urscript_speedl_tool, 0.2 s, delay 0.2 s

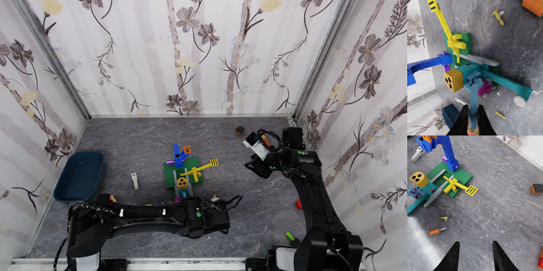R 170 687 442, -54 71 45, 64 -1 77, 36. L -55 782 327, -15 71 69, 15 71 -69, 9. Camera 903, 0 77 64, 100 0 0

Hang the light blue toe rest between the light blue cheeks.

speedl(in_tool([0.000, 0.000, 0.000, 0.00, 0.00, 0.00]), a=5) # right
rq_move(150) # right
speedl(in_tool([-0.002, -0.004, 0.010, -0.02, 0.00, -0.01]), a=5) # left
rq_move(255) # left
